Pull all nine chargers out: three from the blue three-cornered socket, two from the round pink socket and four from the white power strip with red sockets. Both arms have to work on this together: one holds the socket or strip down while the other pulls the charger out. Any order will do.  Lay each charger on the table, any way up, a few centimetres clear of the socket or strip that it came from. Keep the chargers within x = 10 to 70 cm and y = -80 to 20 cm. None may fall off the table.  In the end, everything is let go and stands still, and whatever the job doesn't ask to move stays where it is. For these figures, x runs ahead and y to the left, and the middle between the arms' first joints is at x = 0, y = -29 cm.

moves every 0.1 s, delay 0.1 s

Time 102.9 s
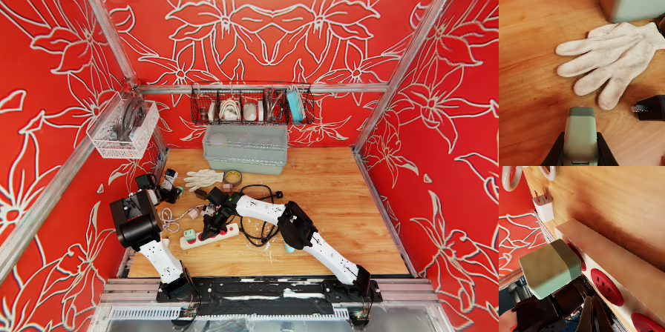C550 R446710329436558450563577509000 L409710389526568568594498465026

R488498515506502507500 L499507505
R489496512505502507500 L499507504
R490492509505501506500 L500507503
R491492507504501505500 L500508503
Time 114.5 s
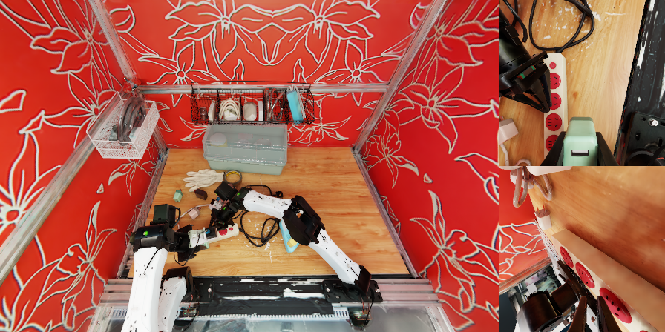C550 R452710336433560456564577508010 L456685314548584525523515404026

R520461505502497508500 L531507500504496486490
R522462505502500506517 L532506507502494485490
R526463502502502504517 L536507511502494483490
R532464501502504501510 L544511508503498482490
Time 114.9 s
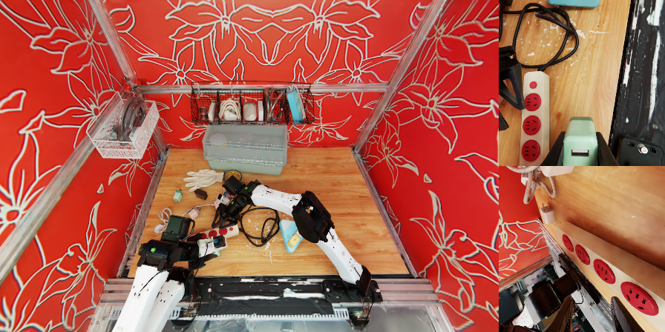C550 R462704339433561457565576507041 L467691308558578521520511403026

R533461504504506500500 L544512515503496481490
R534461507505507500500 L545510524502494480490
R534465506504508498500 L547508528502495480490
R535468504503509497500 L548507532503497480490
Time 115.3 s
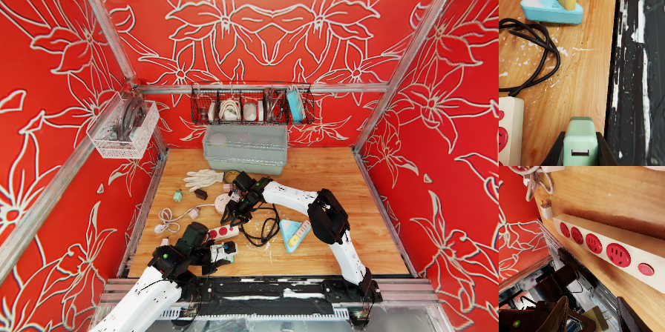C550 R473697339433565463568573505046 L478699307568572515517504402026

R536471503503510495500 L549505535504499479490
R536473501503510495500 L548502536505500478490
R537472500503511494500 L546496535507501480490
R540472498503513493500 L545491533510501482490
